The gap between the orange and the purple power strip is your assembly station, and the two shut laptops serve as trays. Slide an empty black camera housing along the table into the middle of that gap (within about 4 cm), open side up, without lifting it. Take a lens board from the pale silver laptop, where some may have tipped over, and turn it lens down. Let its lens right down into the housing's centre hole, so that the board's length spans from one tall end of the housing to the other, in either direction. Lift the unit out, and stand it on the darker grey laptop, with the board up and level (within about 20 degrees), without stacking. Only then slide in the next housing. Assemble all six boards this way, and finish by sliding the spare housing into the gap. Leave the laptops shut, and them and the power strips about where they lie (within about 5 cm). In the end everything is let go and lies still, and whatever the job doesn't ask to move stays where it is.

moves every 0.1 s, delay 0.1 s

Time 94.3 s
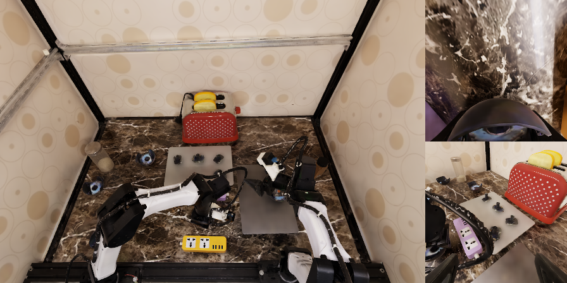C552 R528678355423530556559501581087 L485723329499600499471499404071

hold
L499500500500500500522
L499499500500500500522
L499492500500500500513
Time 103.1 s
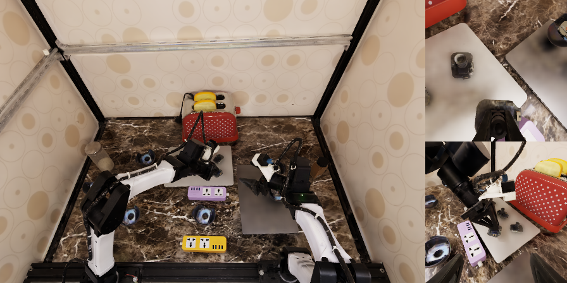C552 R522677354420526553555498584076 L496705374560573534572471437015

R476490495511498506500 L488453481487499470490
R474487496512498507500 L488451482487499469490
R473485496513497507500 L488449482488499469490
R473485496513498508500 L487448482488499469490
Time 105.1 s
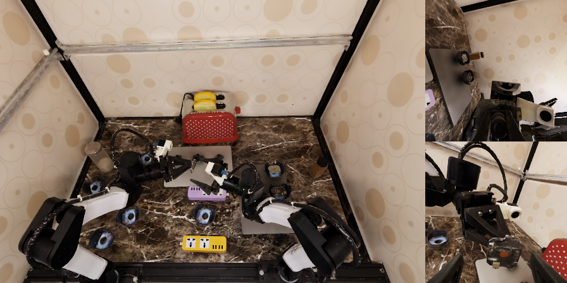C552 R479666351408490538540476589076 L475667358597502525506401484015

R494496504502502502500 L496489493503501498490
R495494504502502502500 L497491494
R494494504502502502500 L498495496
R492494504502502502500
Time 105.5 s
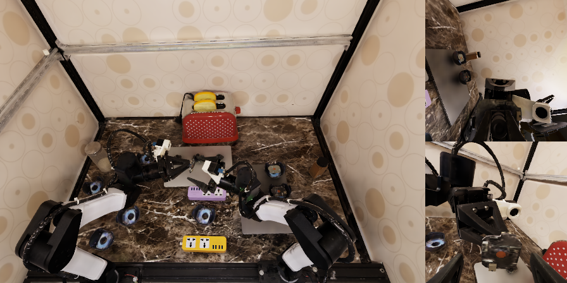C552 R477666352408490539540476588076 L474665356597500524504402481015

R494495503
R497497502
R500497501
R500497500
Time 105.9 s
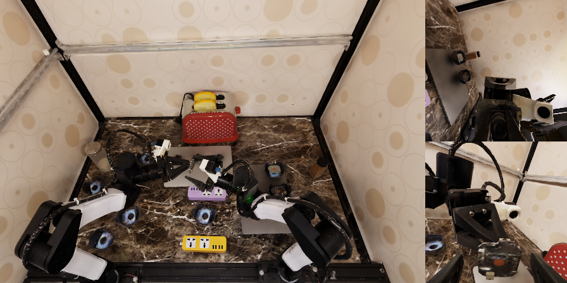C552 R475665353409489539541476588076 L474664356597499524504402481015

R500497500
R500497500
R500497500
R500498500
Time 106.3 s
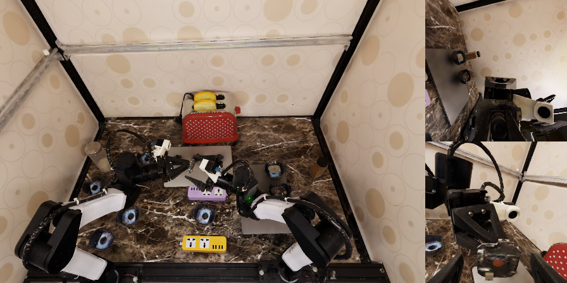C552 R475665353409489540541476588076 L474664356597499524504402481015

hold
hold
hold
hold
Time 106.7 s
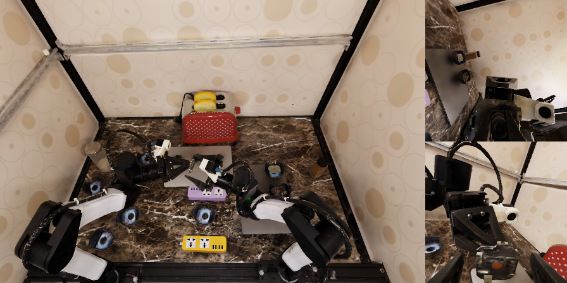C552 R475664353409487540542475587076 L474664356597499524504402481015

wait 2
R500502499500500499491
R500502499500500499491
R500502499500500499482
R500502500499500500482
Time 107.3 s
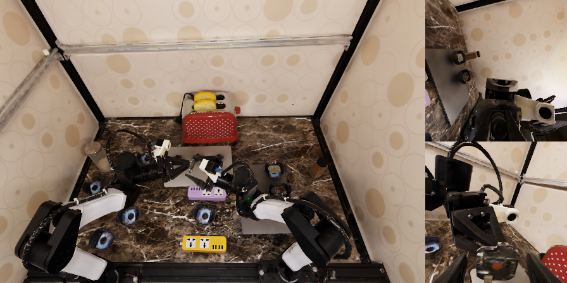C552 R475664353409487540542475587064 L474664356597499524504402481015

R500502500499500500482
R500502500499500500482
R500502500499500500482
R500502500499500500482
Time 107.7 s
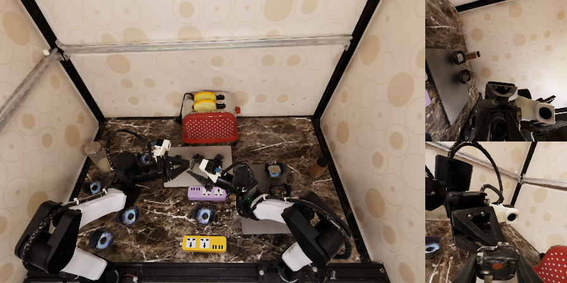C552 R475664353409487540542474587042 L474664356597499524504402481015

R500501500499500500491
R500501500499500500491 L499500501500500500540
R500502500499500500491 L499500500500500500540
R501502500 L492500500500500500540
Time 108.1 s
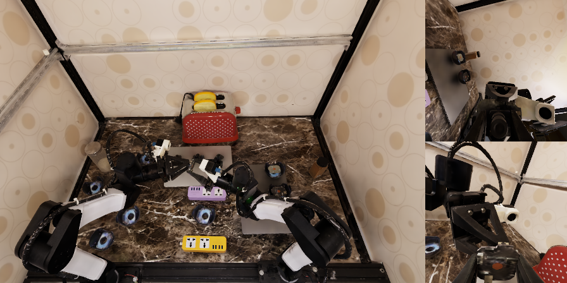C552 R475664353409487540542474587042 L474664356597499524504402481040

L486500500500500500540
R503501498499500499490 L475501498500499501533
R504501497 L469502495501499502514
R507505494497500494490 L471506491502498505500
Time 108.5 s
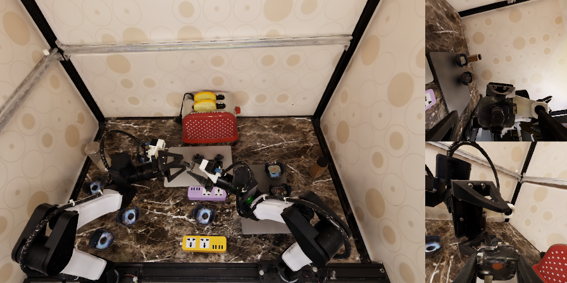C552 R475665353409488540542475587042 L468664357596499527505402481092

R509507491496500490490 L476510490503497507500
R510509489494501484490 L483515489504496509500
R508516488491501480490 L486519489503494511500
R506526489488501475490 L486522491503493513500
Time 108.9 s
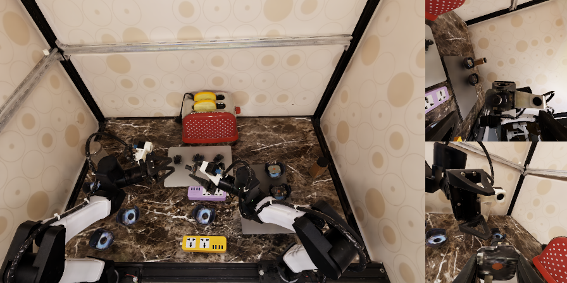C552 R477666350409498541540476588042 L459665354595503533511403477092

R504528489487501473490 L485522493503492514500
R504528489487501472490 L484523496503491515500
R506527487487502472490 L484526496502491516500
R508527486487502472490 L484527495502492517500
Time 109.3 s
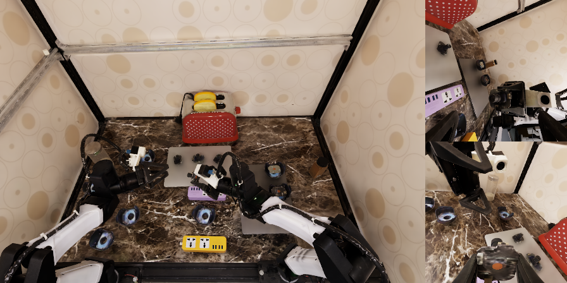C552 R477674347412525541536479591042 L454668351591512540525407472092

R510526486487502472490 L483527495502493518500
R511524486487501472490 L483527494501494519500
R511523486487501472490 L483527494501495519500
R511525485487501472490 L483526493501496520500
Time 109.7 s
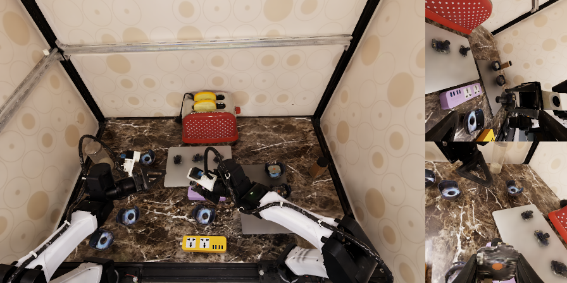C552 R478680344423551537533482593042 L450673349585524547541414470092

R512528484486501471490 L482523494501496520500
R514527483486501472490 L482521494501497521500
R514524484487501472490 L482517494502498521500
R514522483487501473490 L482515495502500522500
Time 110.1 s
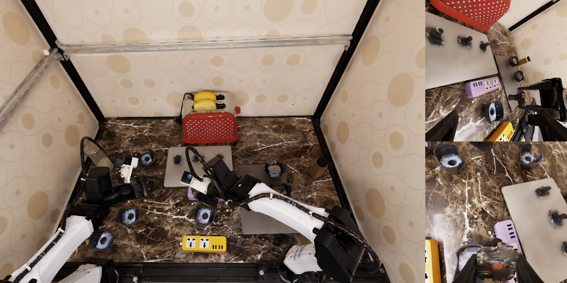C552 R479687340438572531530486594042 L445679347578537550555422471092

R514521483486502473490 L482514494502501522500
R515520483486502473490 L482515494501502523500
R515519483486503473490 L482515493500503523500
R516519482485503473490 L481515492500504523500
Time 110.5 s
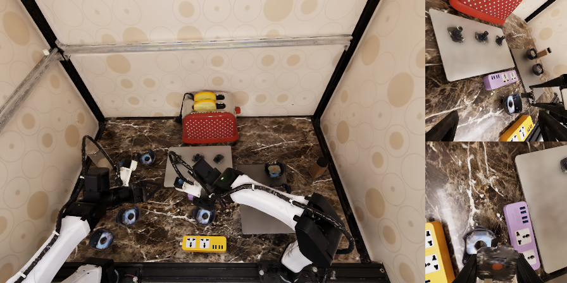C552 R480696336462590520527490596042 L440684344568553551572437469092

R516518481485503473490 L481515492499505523500
R517516481486503474490 L481515491498506523500
R518514481486502475490 L481515491498507523500
R517509483488502480490 L481516491497508523500
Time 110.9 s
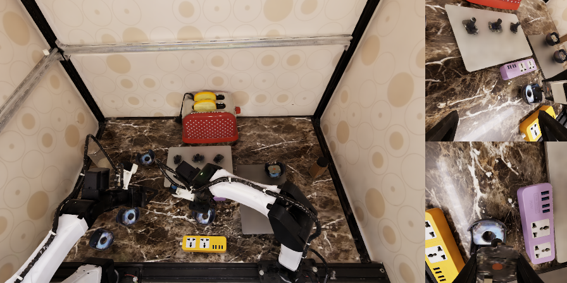C552 R481703332486599508527496596042 L435688342558566549582454465092

R516505486490502484490 L481517491495509523500
R514500489493501489490 L481517491494511523500
R511497491495501493490 L481516491494512522500
R508496493496500495490 L481516489494513522500
